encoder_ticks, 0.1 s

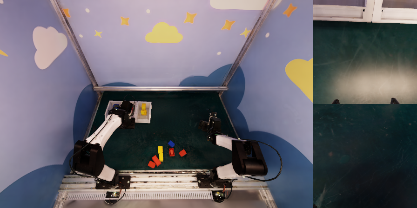R joints -2 86 29 20 10 8, 369 -350 63, 76 -20 -62, -27 -96 -1, 97. L joints -14 89 70 -56 -2 -14, 316 228 135, 26 -2 -97, -1 -100 2, 51. Camera -113 48 908, 63 -1 -78, -1 -100 0
2021,3028,2380,2273,2157,2143,97,1888,3055,2848,1409,2026,1894,51

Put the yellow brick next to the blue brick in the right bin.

2021,3028,2380,2273,2157,2143,97,1790,3014,2809,1412,1973,1766,50
